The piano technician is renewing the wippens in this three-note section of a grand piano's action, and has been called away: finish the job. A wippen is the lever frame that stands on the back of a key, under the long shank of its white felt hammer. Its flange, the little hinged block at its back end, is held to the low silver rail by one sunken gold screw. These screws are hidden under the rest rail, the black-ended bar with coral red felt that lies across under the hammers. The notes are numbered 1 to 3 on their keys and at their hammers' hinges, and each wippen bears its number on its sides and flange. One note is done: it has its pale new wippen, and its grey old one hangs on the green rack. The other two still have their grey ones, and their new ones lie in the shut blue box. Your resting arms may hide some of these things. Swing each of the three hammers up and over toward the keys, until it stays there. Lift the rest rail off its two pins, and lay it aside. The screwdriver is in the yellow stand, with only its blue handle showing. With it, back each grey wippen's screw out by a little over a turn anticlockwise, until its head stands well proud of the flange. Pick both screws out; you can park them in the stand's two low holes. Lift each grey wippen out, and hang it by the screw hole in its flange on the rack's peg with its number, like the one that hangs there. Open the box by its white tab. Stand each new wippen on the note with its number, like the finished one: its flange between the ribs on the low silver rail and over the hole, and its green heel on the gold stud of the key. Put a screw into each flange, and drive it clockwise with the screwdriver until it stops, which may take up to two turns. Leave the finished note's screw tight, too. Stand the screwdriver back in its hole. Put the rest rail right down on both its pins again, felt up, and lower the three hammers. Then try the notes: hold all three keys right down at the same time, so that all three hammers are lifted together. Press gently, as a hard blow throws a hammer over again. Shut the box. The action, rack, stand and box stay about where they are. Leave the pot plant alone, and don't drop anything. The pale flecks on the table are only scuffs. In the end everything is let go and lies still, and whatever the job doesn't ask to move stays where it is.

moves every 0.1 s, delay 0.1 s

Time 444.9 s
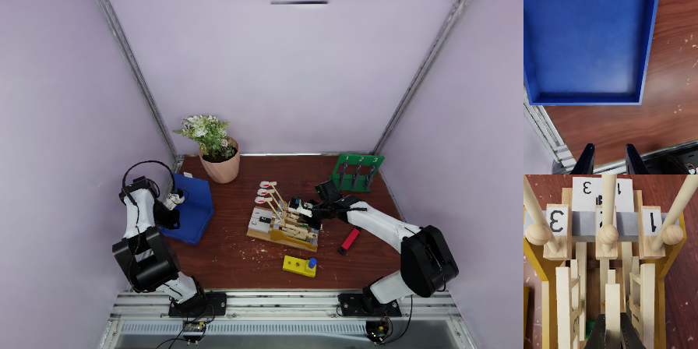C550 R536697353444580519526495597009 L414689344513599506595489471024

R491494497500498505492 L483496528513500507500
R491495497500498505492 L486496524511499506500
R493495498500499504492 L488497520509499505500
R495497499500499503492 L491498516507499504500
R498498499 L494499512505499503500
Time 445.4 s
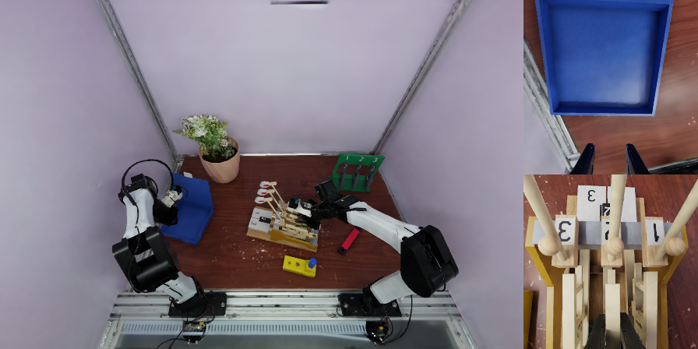C550 R534696353441578518524496597009 L411688348508599514595496470024

L496499508504499502500
L498500505
L500500502
hold
L502501498
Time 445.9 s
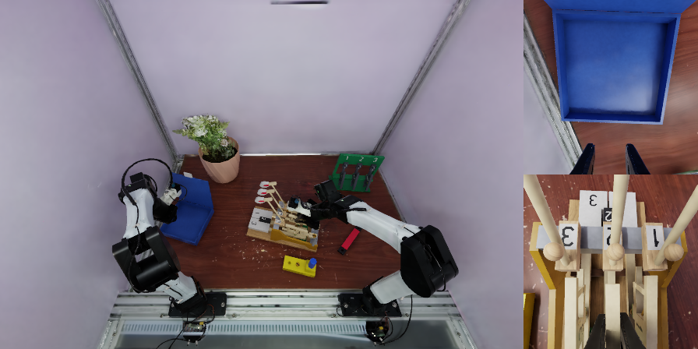C550 R534695353439578518524497597009 L409688351506598518595500470024

L502501498
L502501498
L502501498
L502501498
L502501498
L501501498
L501501498
L501501498
hold
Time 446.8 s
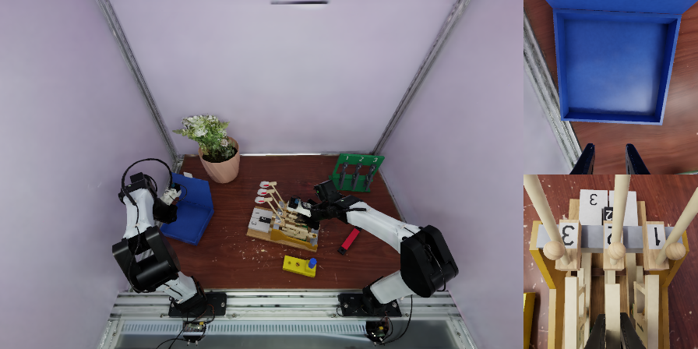C550 R534695353440578518524497597009 L409688351506598518596500471024

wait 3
R499501500
R498503500499500499492
R497504501
R496504502498500499492
R496505502
R496507503
